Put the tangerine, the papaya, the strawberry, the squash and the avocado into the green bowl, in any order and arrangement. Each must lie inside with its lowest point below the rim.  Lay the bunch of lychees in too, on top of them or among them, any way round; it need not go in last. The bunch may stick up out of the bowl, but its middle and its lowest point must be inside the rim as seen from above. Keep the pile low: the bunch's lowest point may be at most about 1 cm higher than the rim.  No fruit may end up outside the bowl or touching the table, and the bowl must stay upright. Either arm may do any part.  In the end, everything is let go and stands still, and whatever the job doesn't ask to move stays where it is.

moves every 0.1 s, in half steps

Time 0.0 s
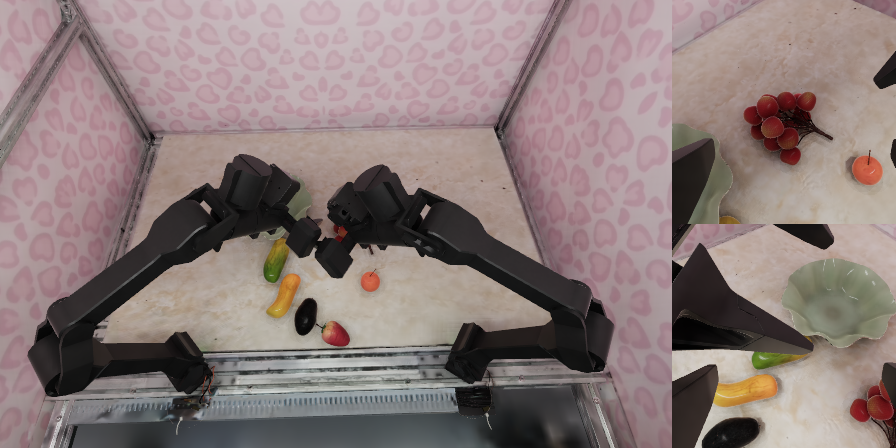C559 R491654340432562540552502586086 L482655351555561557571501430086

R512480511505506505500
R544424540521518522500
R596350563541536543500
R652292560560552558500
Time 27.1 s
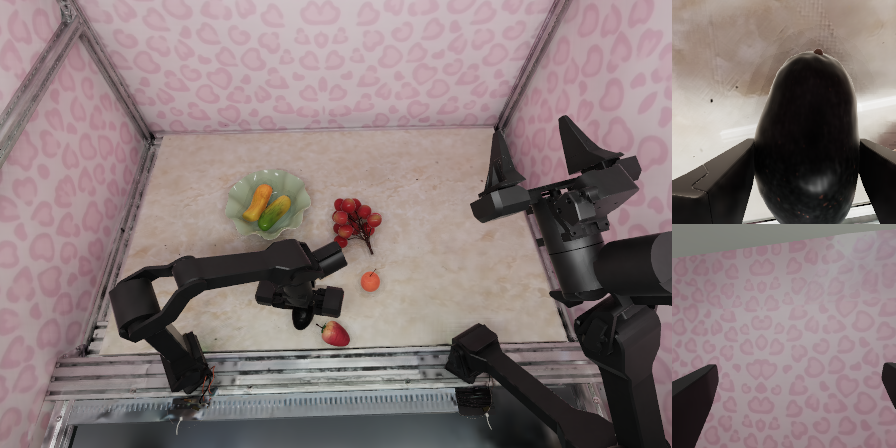C559 R556584334473461588595500530086 L477718321501600500599499485045

L499480506
L500492502
hold
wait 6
L501498506
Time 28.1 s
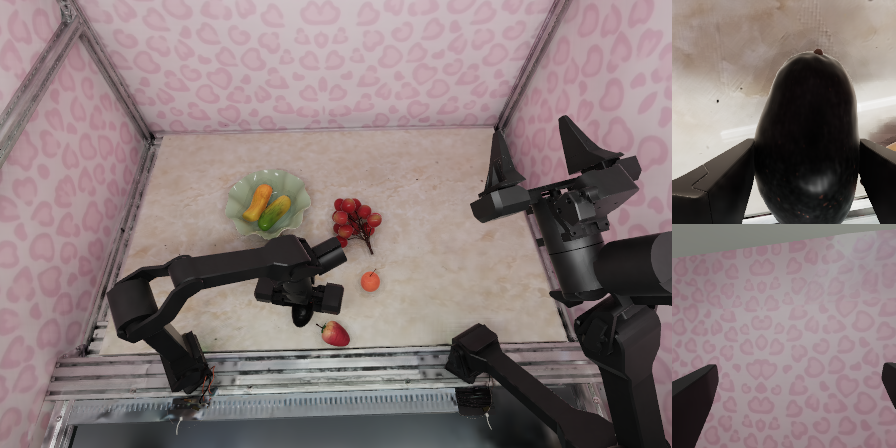C559 R556584334473461588595500530086 L477716322501600500599499485045

L504490524
L507484547
L509476572
L506472592502502500490
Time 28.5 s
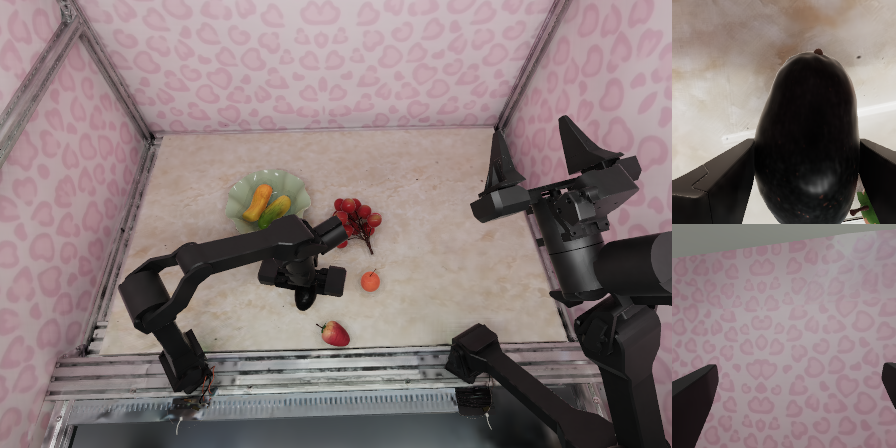C559 R556584334473461588595500530086 L478712333501600500599499484045

L496470606502504500490
L485470618500504502490
L471470625500504502490
L461474624
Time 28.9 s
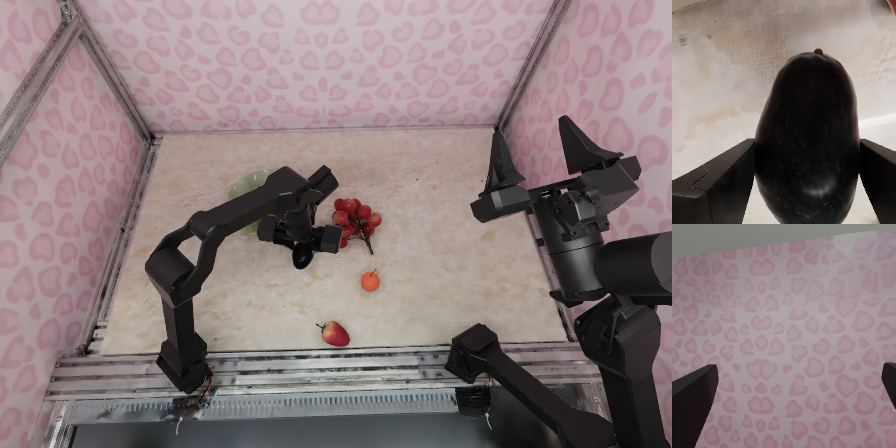C559 R556584334473461588595500530086 L475706357501600500598499482045

L448478619500504500490
L441480607
L438486592500504500490
L445490573
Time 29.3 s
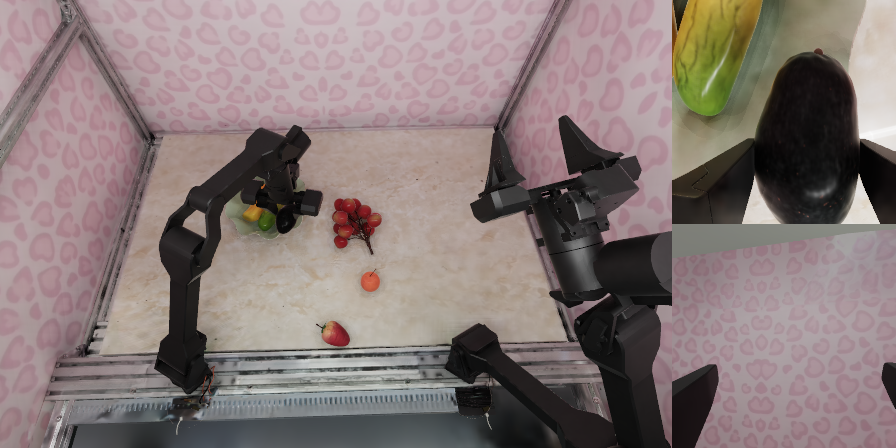C559 R556584334473461588595500530086 L462703378501600500598499480045

L456494553
L472498530
L489500512
hold
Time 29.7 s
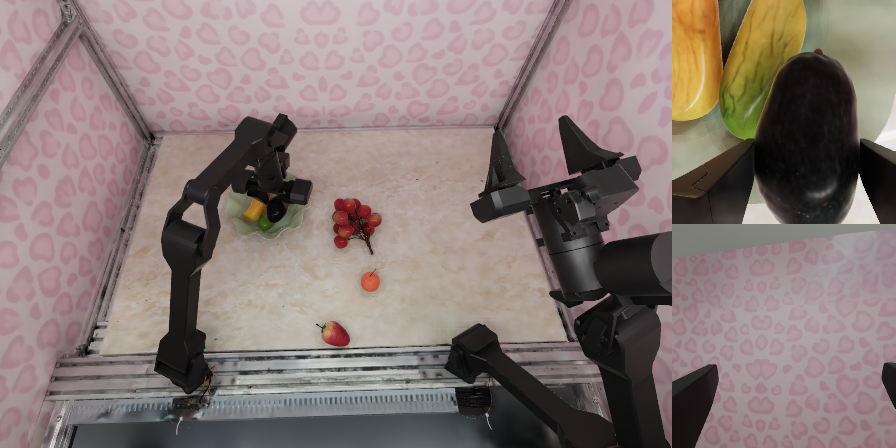C559 R556584334473461588595500530086 L457702383501600500598499480045

hold
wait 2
L500512498
L500524500
L498530500
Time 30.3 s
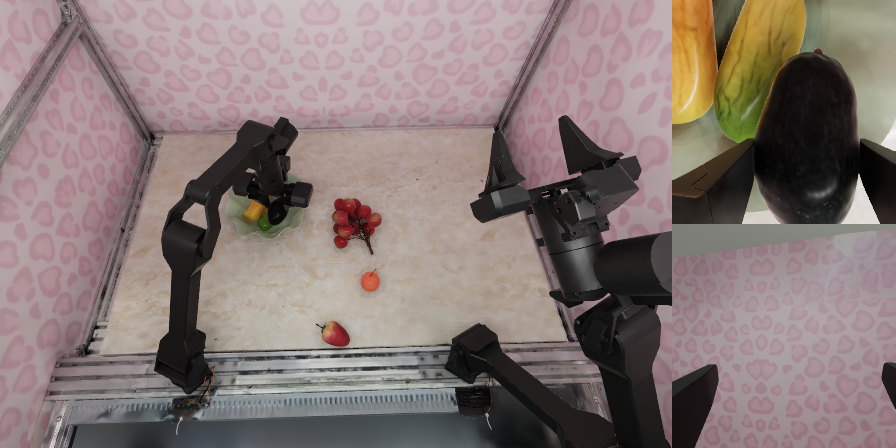C559 R556584334473461588595500530086 L458706383501600500598499480045

L498530500
L500530500
L498530500
L498526500
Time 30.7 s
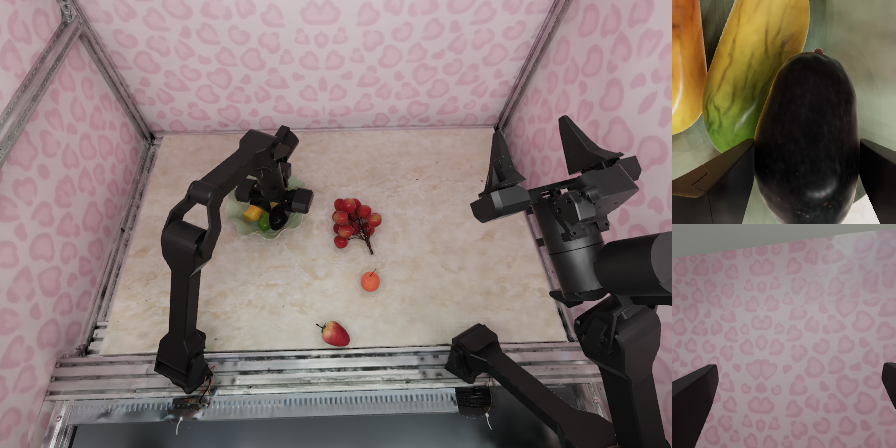C559 R556584334473461588595500530086 L457711383501600500598499480045

L498520500
L500516500
L502512500502502500514
L500506502
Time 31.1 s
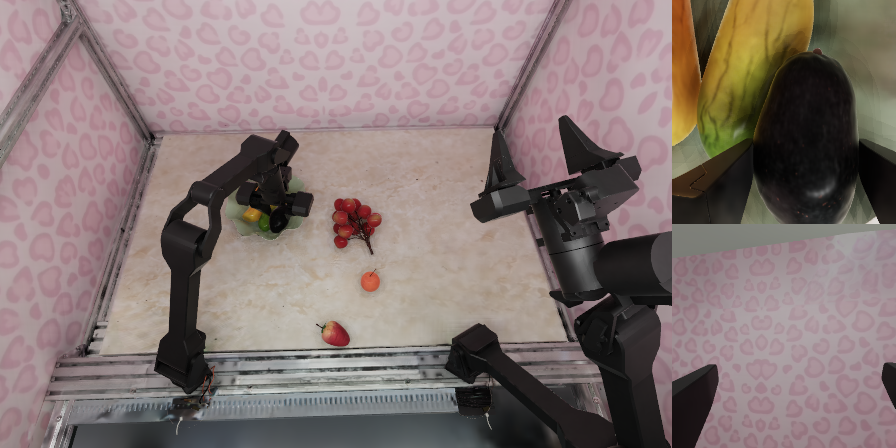C559 R556584334473461588595500530086 L457714383501600500598499479054

L500502500500500500515
hold
L500486500
L499474498
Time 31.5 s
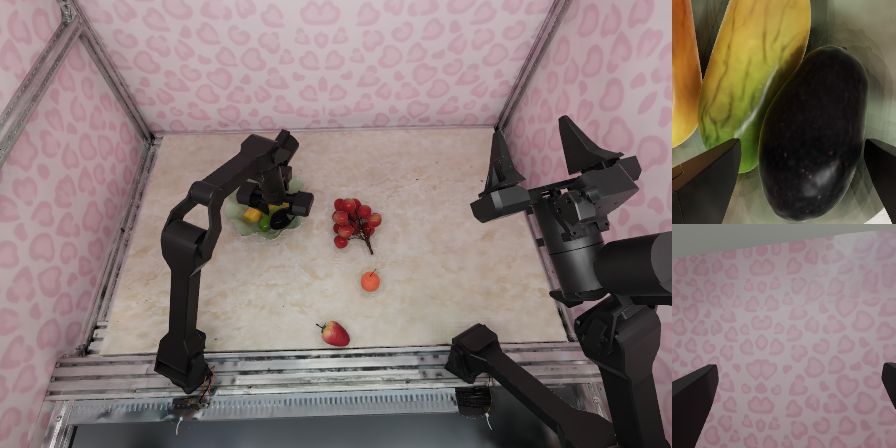C559 R556584334473461588595500530086 L457714383502600501598499479060

L500472500
L500472500
L500470500
L500472500
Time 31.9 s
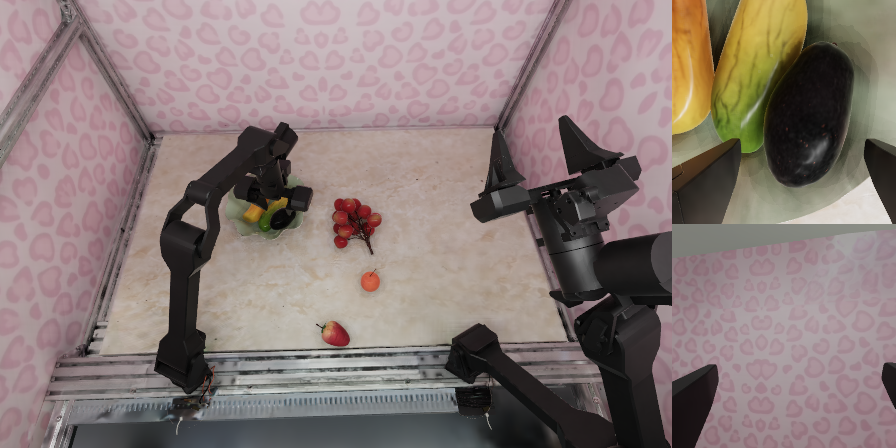C559 R556584334473461588595500530086 L457707383501600500598499479060

L500470500500500500511
L500470500500500500511
L500472500500500500506
L500484500
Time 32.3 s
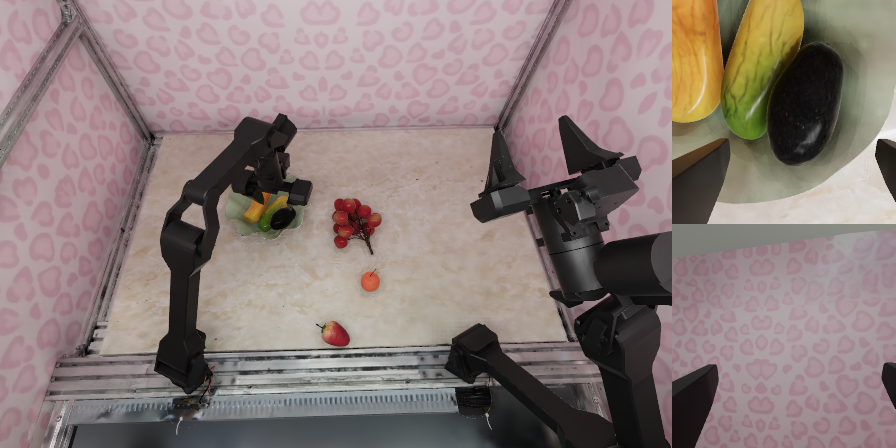C559 R556584334473461588595500530086 L457702383502600501598499479071

L500494500
hold
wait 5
L509502496500506500500
L530504479500520500500
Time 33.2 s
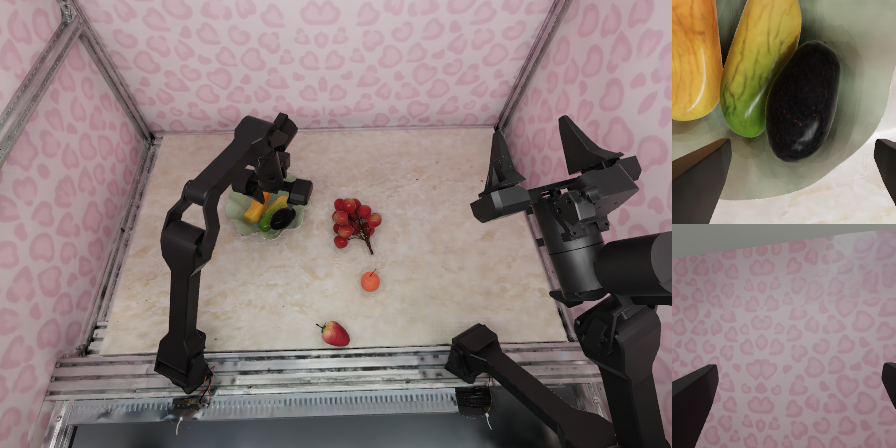C559 R556584334473461588595500530086 L459701382501600500597499476070

L559506455500542502500
L583508430500562500500
L597512407500578500500
L601514385502590500500
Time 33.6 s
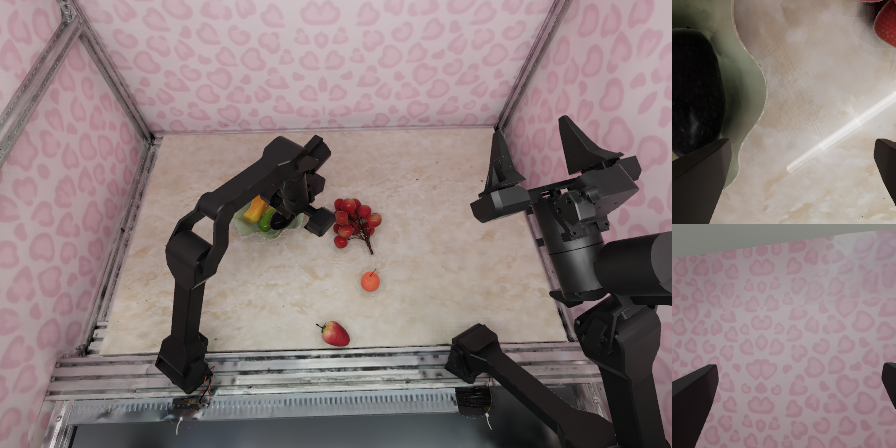C559 R556584334473461588595500530086 L473703370501600500582499442070

L597516365502598500500
L586518352502602500500
L568522348500604500500
L550524348500600502500
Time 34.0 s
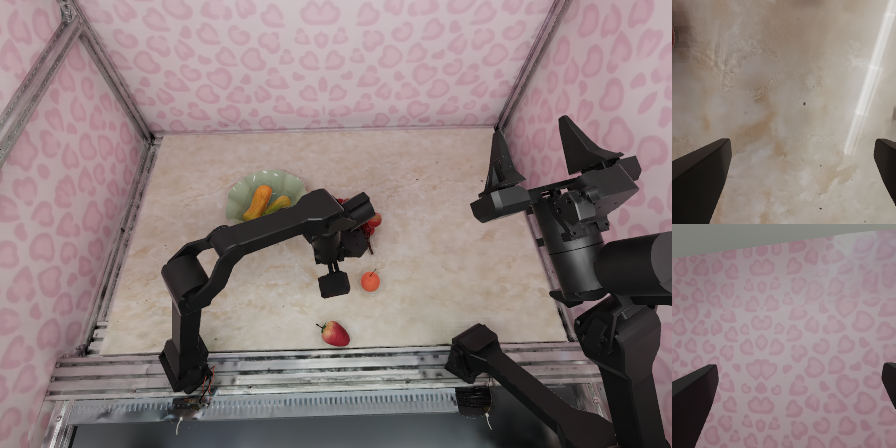C559 R556584334473461588595500530086 L492707337501600499515499401070

L533522358502594500500
L517520372502584500500
L506518394500570500500
L498514423500552500500
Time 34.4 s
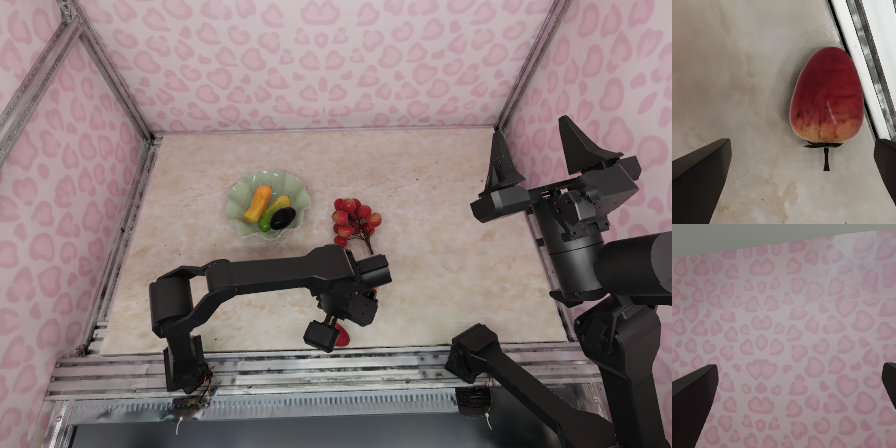C559 R556584334473461588595500530086 L496710312501600499461499408070

L497510454500532500500
L498502483500512500500
hold
hold
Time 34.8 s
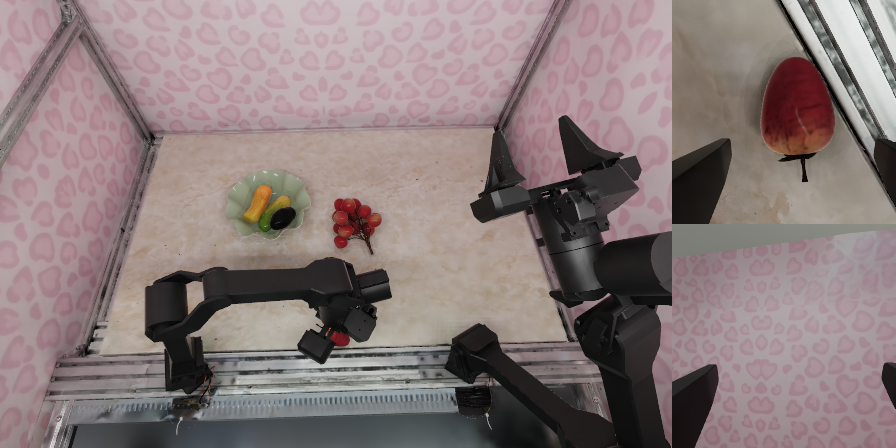C559 R556584334473461588595500530086 L495711309500600499452499412070

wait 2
L502512500
L504524501500496500500
L502532499
L502532500500496500500
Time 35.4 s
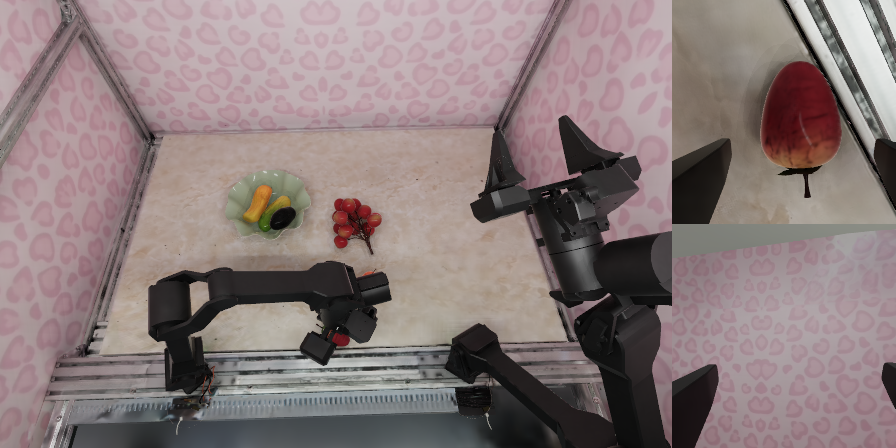C559 R556584334473461588595500530086 L496715309501600499454499411070

L502518500
L502518500
L500524500
L498530500
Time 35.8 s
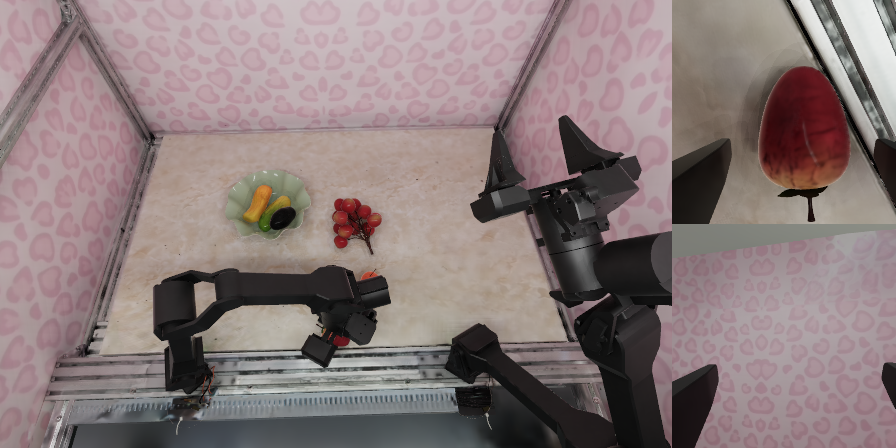C559 R556584334473461588595500530086 L496720309501600499455499411070

L498526500
L500516500
L500512500
L500510500
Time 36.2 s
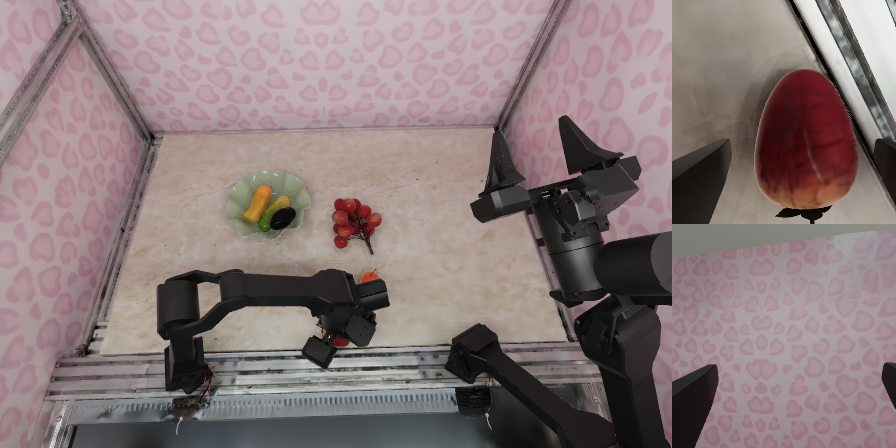C559 R556584334473461588595500530086 L496723309501600499455499411070

L500510500500500500460
L500506500500500500460
L498504500500500500471
L498504500500500500482
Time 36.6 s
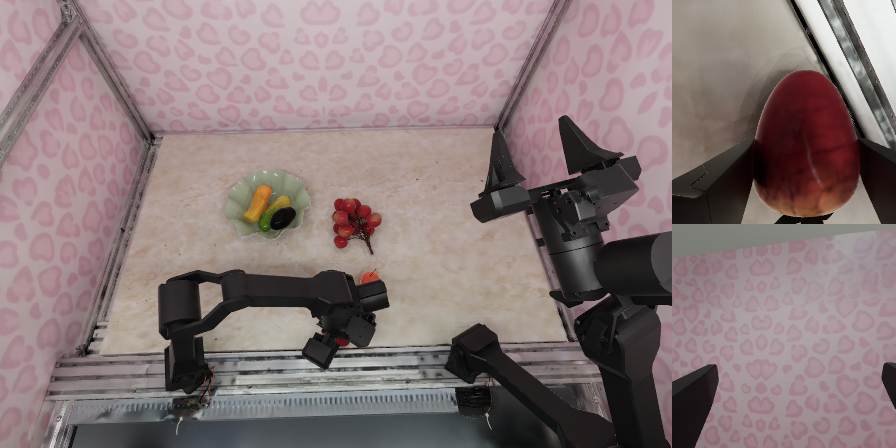C559 R556584334473461588595500530086 L496724309501600499455500411045

L498494501500500500482
L497484503500500500483
L497476505
L494472507
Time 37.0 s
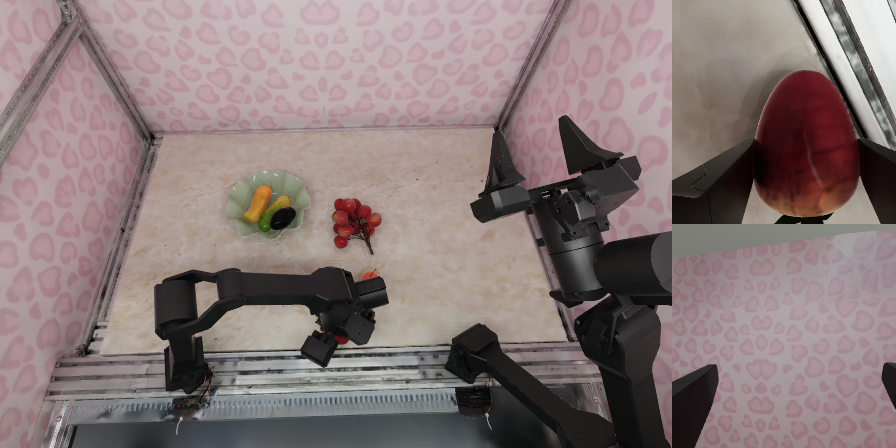C559 R556584334473461588595500530086 L495721310501600499455499411045

L494472507
L494472507
L497478503
L500490502
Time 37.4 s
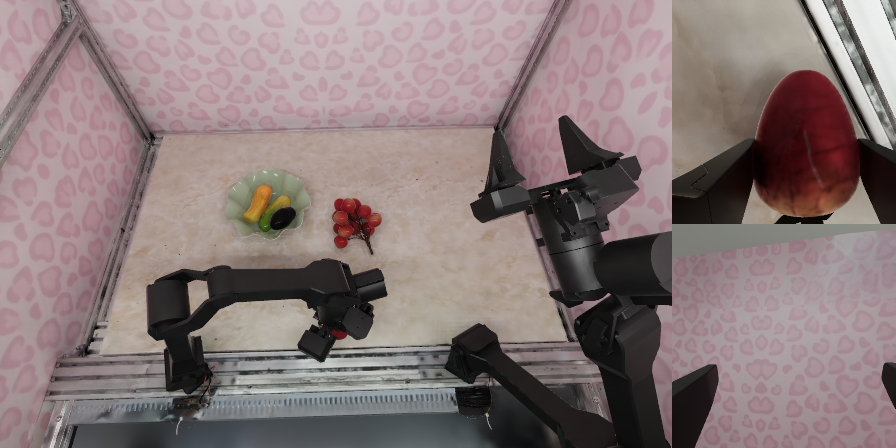C559 R556584334473461588595500530086 L494716311501600499455500411045

hold
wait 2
L501498506500494500490
L497496528500482500490
L491488560500468500490
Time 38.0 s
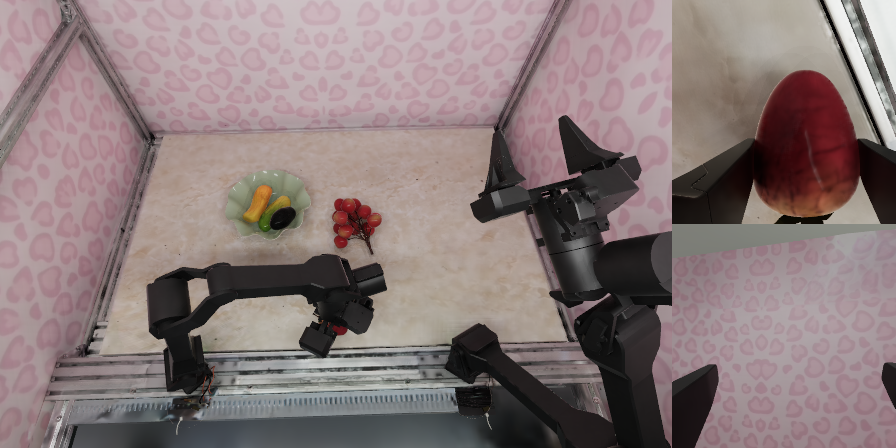C559 R556584334473461588595500530086 L494715315501600499462500407045

L482482588500452502490
L471478610500438500490
L455476625500428500490
L435472636500422500490
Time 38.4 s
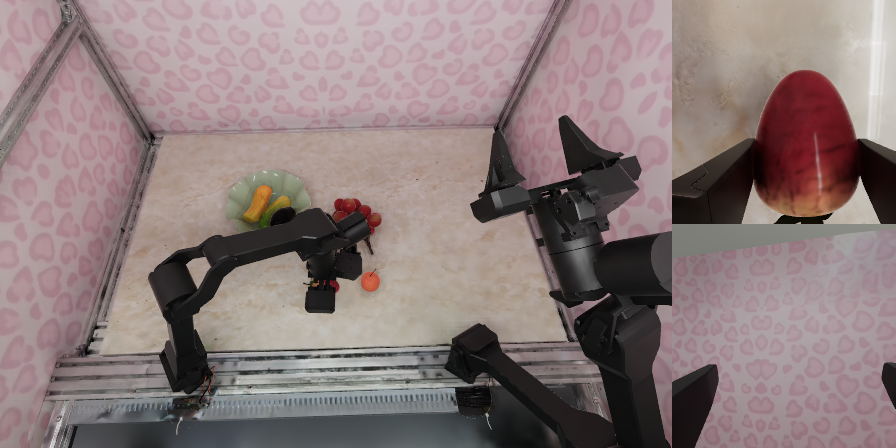C559 R556584334473461588595500530086 L487711337502600500506499400045

L416470640498416500490
L399470636498414500490
L387472625500416500490
L378472610500418500490
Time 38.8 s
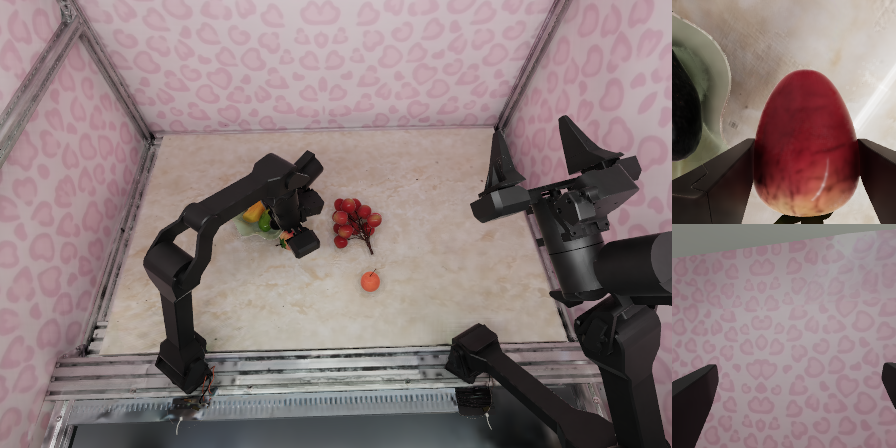C559 R556584334473461588595500530086 L466705364501600500561499421045

L377474591500424500490
L383478572500434500490
L399482551498446500490
L423488535498458500490
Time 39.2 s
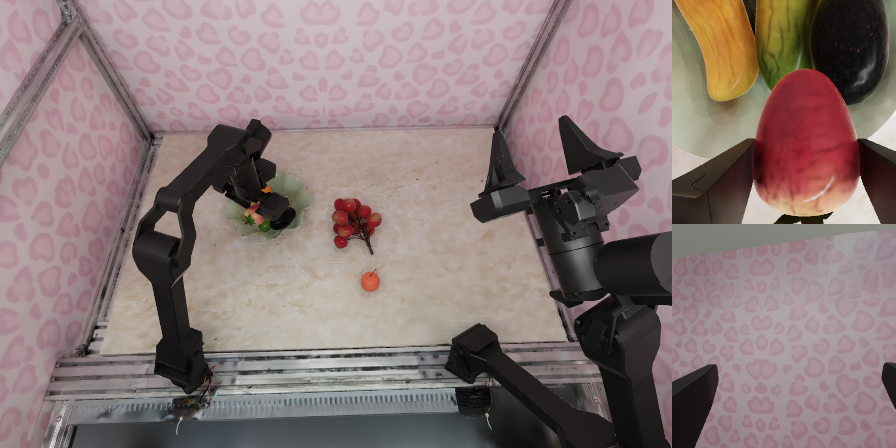C559 R556584334473461588595500530086 L443701378501600500589499454045

L454494518500474500490
L482498508500490500490
hold
hold
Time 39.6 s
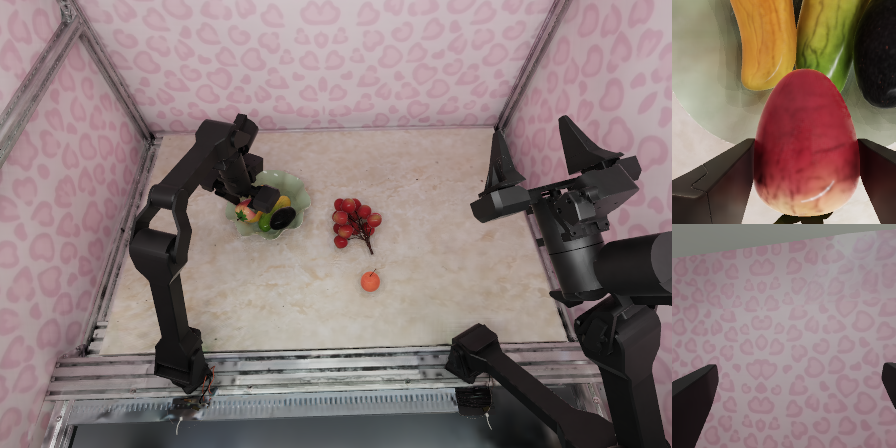C559 R556584334473461588595500530086 L439700379501600501592499461045

hold
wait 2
L500512500500504500490
L500524500500508500490
L500530500500510500490
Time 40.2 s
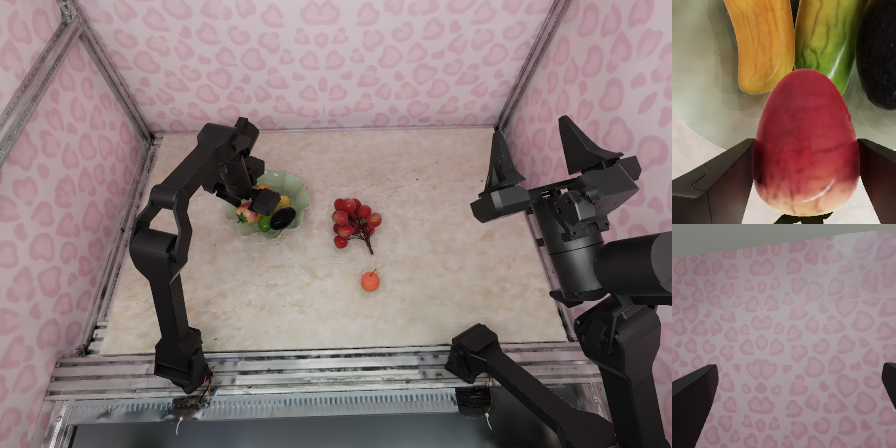C559 R556584334473461588595500530086 L439702379501600500591499459045

L500530502500508500490
L500520500
L498518500500504500490
L498524500500508500490
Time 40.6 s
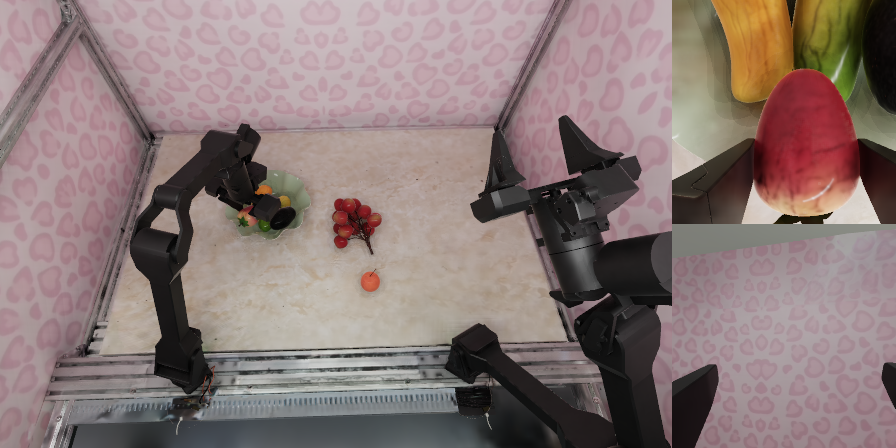C559 R556584334473461588595500530086 L439708379501600500589499455045

L500530502500510500490
L500530502500508500490
L500518500
L498514500
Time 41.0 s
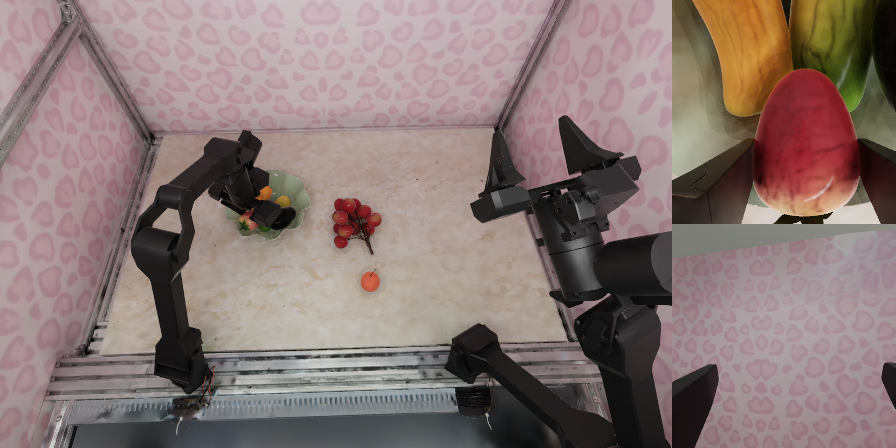C559 R556584334473461588595500530086 L439712379501600500587499450045

L498514500
L500510500500500500514
L500506500
L500502500500500500514
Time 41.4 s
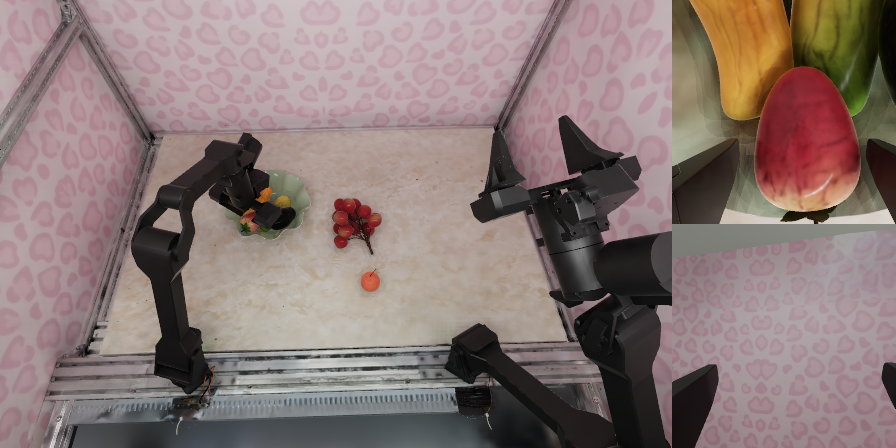C559 R556584334473461588595500530086 L439714379501600500587499451061

L500500500
L500486500
L500474500
L500470500
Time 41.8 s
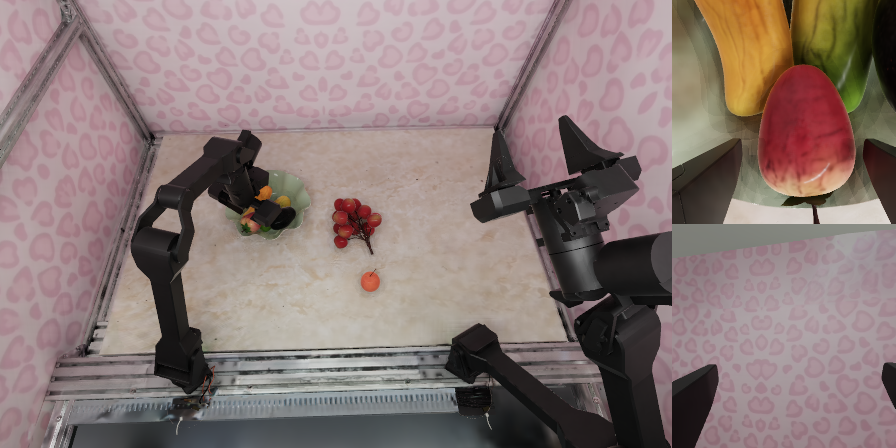C559 R556584334473461588595500530086 L439711380501600500587499451059

L500474500
L500474500
L500470500
L500468500
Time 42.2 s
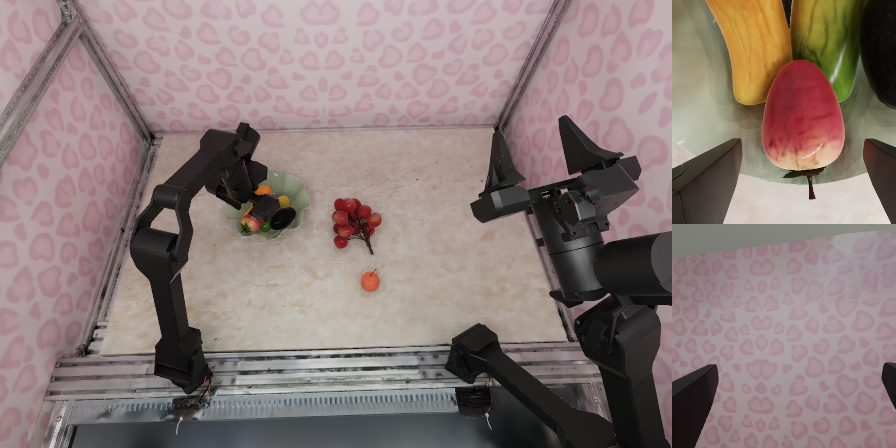C559 R556584334473461588595500530086 L439706380501600500587499451059

L500474498
L500486500
L500494500
hold
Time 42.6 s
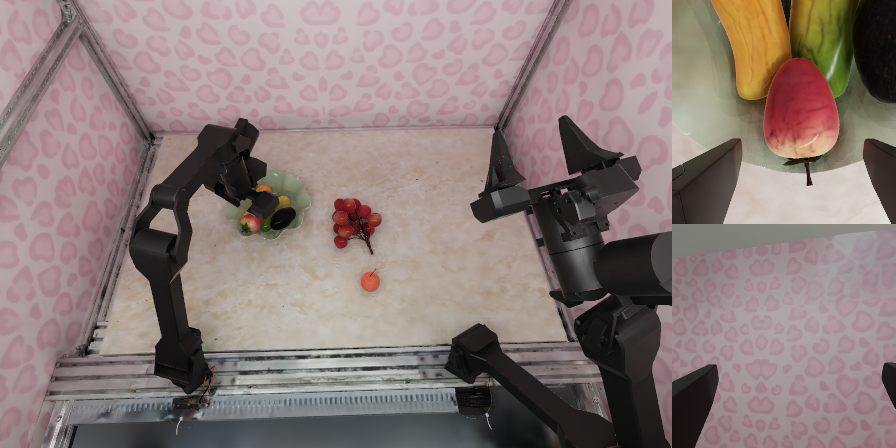C559 R556584334473461588595500530086 L439703379501600500587499450059

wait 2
L510500500500502500500
L541502500500510500500
L583504496500520500500
L625508487500528500500
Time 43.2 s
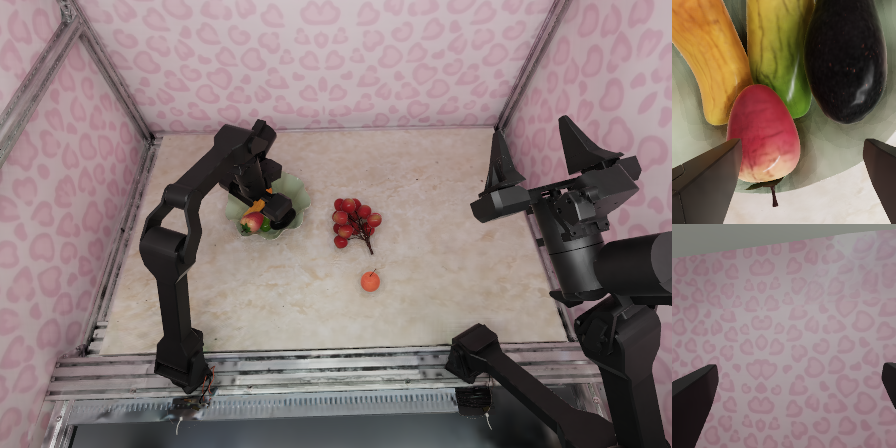C559 R556584334473461588595500530086 L451704379501600500581499442059

L656512470500532500500
L673514450500536500500
L680518429500540500500
L679518408500540500500
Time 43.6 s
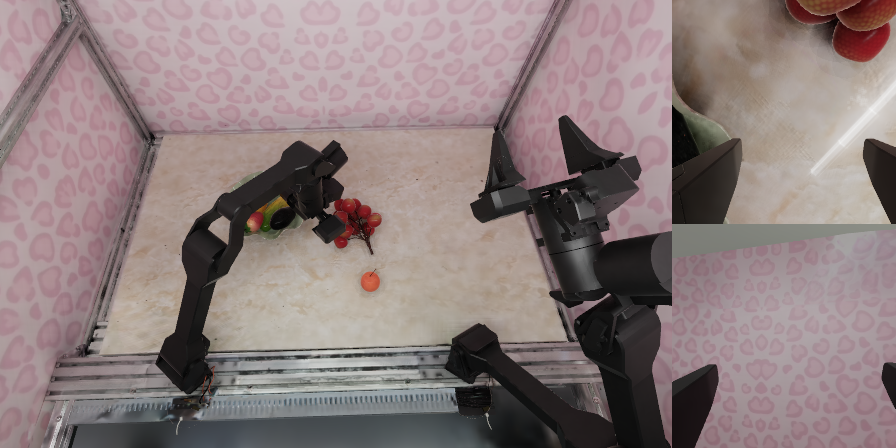C559 R556584334473461588595500530086 L486707368501600500563499423059

L667518393500538500500
L645516388500536498500
L615516394500530500500
L581514415500522500500
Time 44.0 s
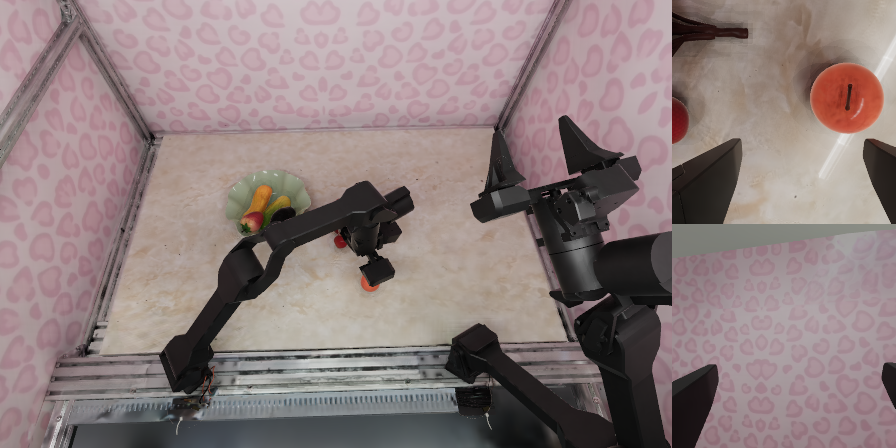C559 R556584334473461588595500530086 L513711346501600500543499410059

L546508446500512500500
L518504478
hold
hold
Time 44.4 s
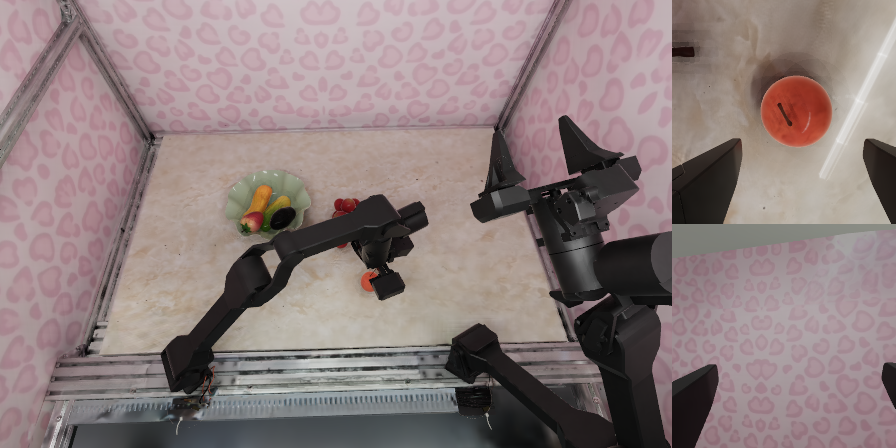C559 R556584334473461588595500530086 L517711341501600500540499408059

hold
hold
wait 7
L501512502500500500512
L503522503500500500512
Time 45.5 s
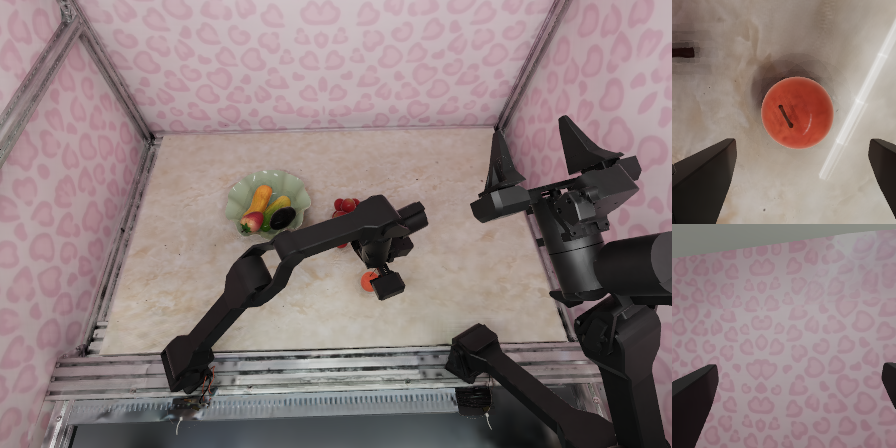C559 R556584334473461588595500530086 L517713342501600500540499409069

L505530503500500500506
L505530503
L503518503
L500520502
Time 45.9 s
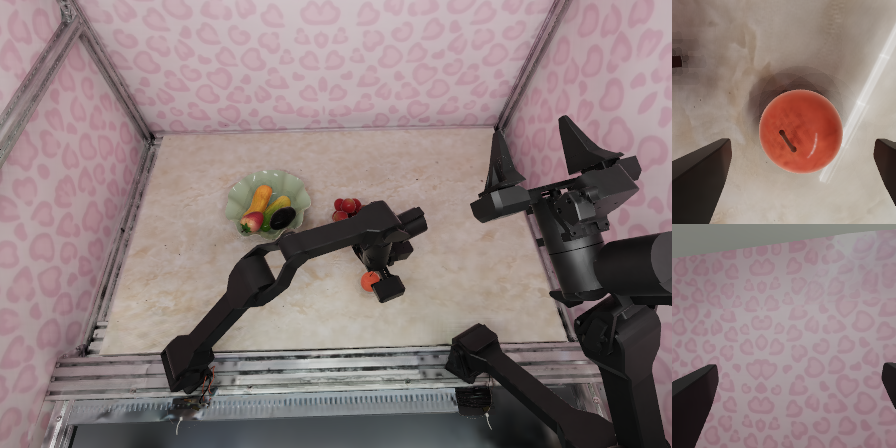C559 R556584334473461588595500530086 L518717342501600500541499409070

L500524500
L500528500
L502524500
L500516500
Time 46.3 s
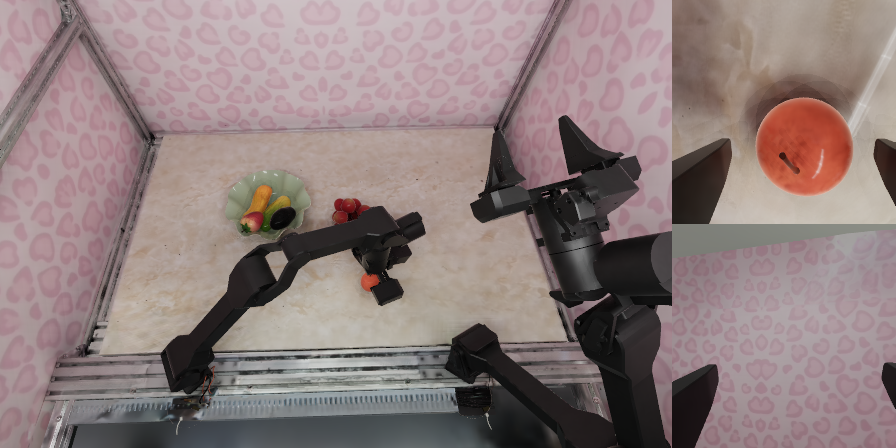C559 R556584334473461588595500530086 L518722342501600500541499409070

L500510500
L500510500
L500508500500500500460
L500506500500500500460
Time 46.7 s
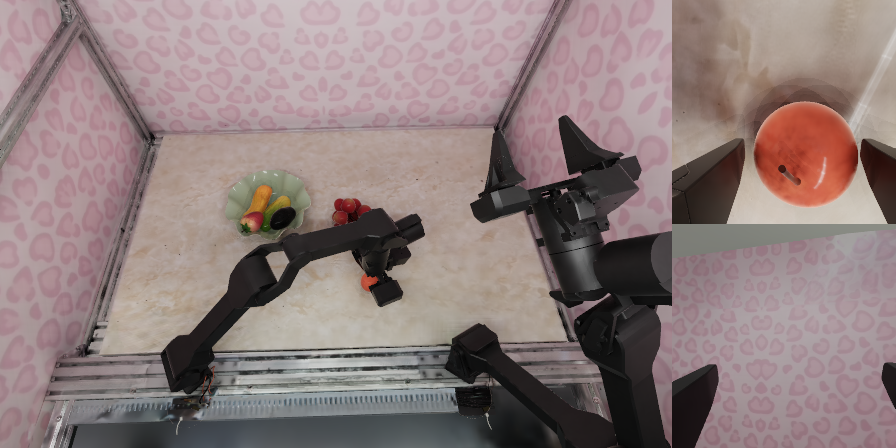C559 R556584334473461588595500530086 L518724342501600500541499409051

L500502500500500500471
L500504500500500500482
L500494502500500500483
L497484503500500500483
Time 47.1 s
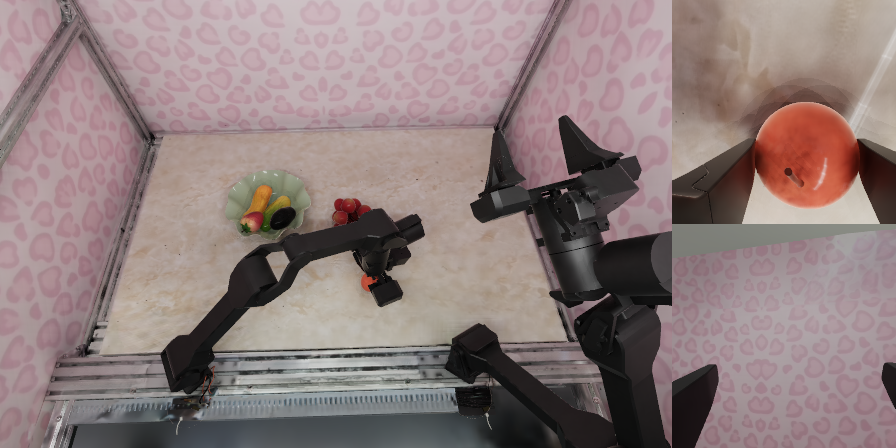C559 R556584334473461588595500530086 L517724342501600500541499409045

L495476505
L492472506
L494470507
L494470507
